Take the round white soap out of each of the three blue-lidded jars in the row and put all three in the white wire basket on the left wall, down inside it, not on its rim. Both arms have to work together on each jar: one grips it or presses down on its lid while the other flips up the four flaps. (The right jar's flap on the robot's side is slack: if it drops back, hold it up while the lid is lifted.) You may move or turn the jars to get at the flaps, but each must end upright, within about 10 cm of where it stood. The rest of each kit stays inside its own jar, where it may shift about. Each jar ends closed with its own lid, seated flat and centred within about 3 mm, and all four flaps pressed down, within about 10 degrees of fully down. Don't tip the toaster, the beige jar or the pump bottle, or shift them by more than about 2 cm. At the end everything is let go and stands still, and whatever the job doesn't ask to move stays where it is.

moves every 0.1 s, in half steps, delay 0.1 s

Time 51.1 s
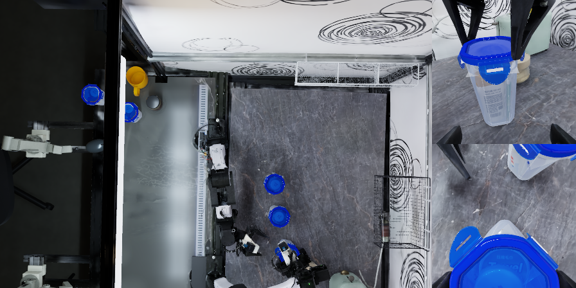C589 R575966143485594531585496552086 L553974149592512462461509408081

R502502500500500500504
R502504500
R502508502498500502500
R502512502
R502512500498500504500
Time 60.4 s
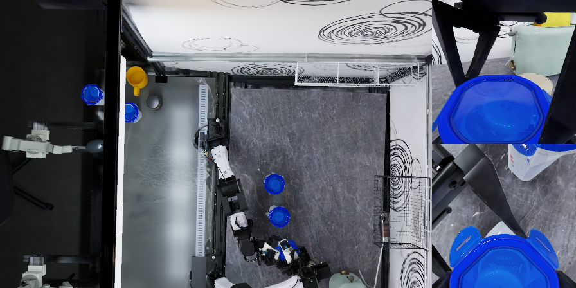C589 R575969144482593531586500551085 L574974142596507474474501403088

R500508496
R500506496
R500504496
R500502496
R500498496498496498500
R500494496
R500490496500496496500
R498486496500498494500
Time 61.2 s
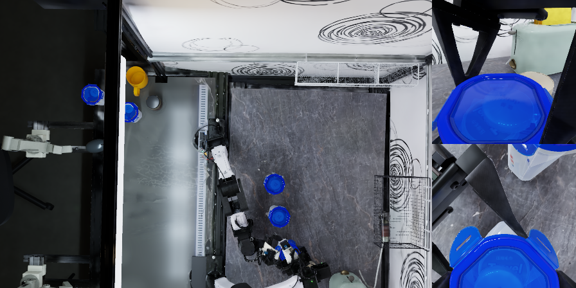C589 R575969144482593531586500551085 L575974142596508475475502403088

R498482494500498492500
R498474494500498490500
R498468494502498488500
R496458494502498484500
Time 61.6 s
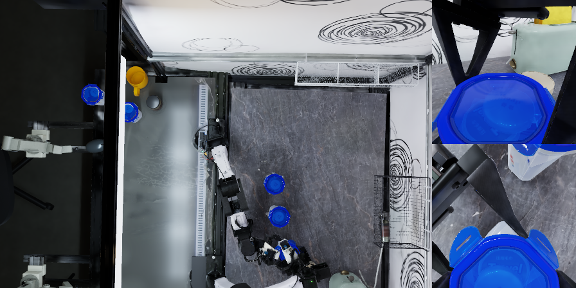C589 R575969143482593532586499551085 L575974142596508475475502403088

R494448494504498482500
R492440494503498480500
R492436494503498480500
R496440488504500482500
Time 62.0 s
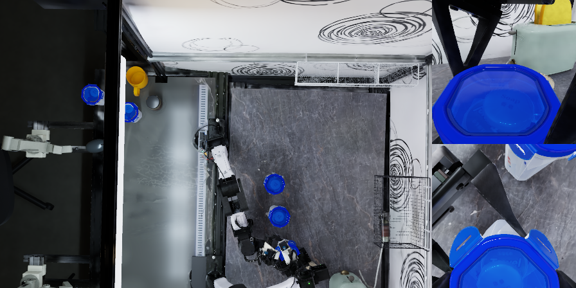C589 R575966143487594533586494551085 L575974142596507475475502403088

R498444484504502482500
R507452476502504486500
R513456472502506486500
R515460472502506488500
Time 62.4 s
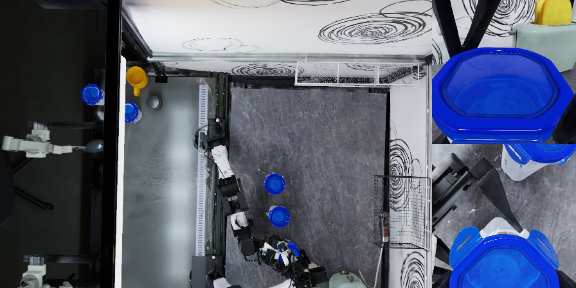C589 R575962142492594534586490549085 L575974143596508475475502403088

R515460474502506488500
R515462480502504488500
R515464480502504488500
R515466480500504490500
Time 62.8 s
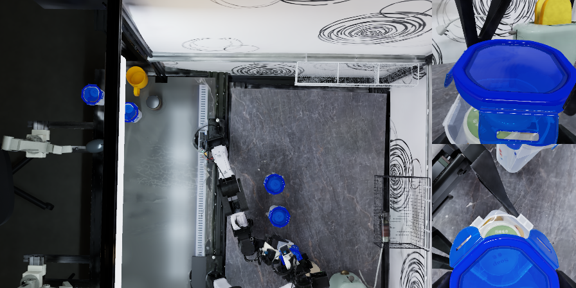C589 R577961139494594534588489546085 L575974143596508475475502403088

R514468482500502490500
R514468484500502490500
R512474482500504492500
R510474484500502494500
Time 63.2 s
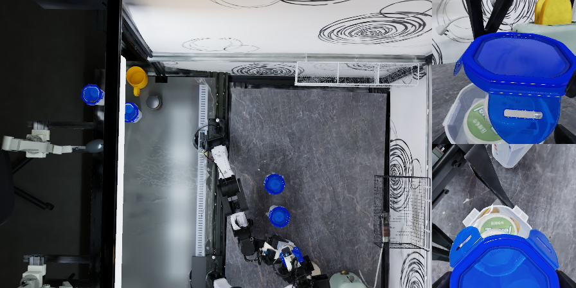C589 R579960138496594534589487545085 L575974143596508475475502403088

R508476486500502494500
R506476490500500494500
R504478490
R504478490
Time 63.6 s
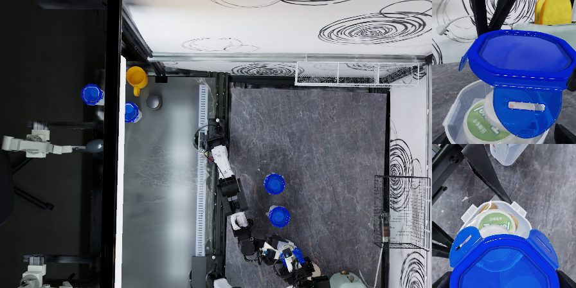C589 R579960137497594534589487544085 L575974143596508475475502403088

R504478490
R502480492
R498486496
R498492498
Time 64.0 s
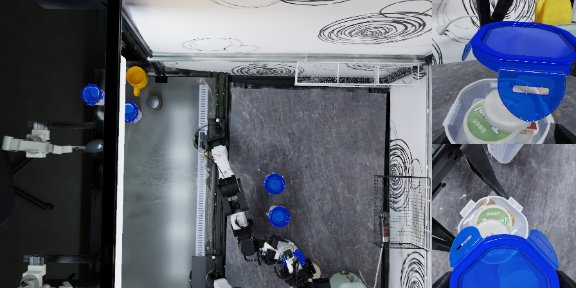C589 R580958136499594534589485543085 L575974143596508475475502403088

R498494500
R500496500
R500496500
hold
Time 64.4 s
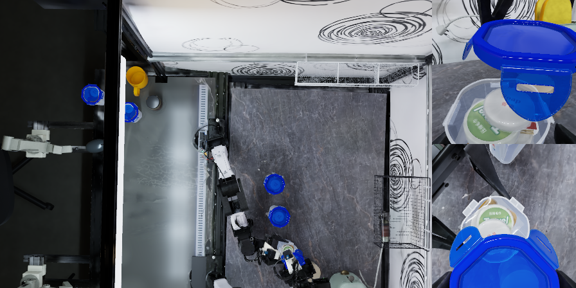C589 R580958136498594534589486544085 L575974143596508475475502403088

hold
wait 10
R500496492500502498500 L498500500
R500492486502506496500 L496502500
R497484462502514494500 L494504502
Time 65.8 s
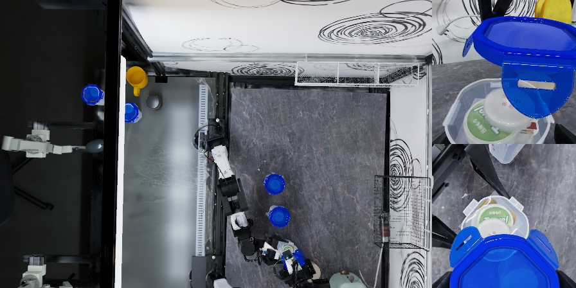C589 R580957136500594534589485543085 L575974143596508475475502403088

R493478442502520492500 L490504504502502502500
R490482426502526494500 L486504504
R488486420500530496500 L484502502504504502500
R490494432500526498500 L486500500
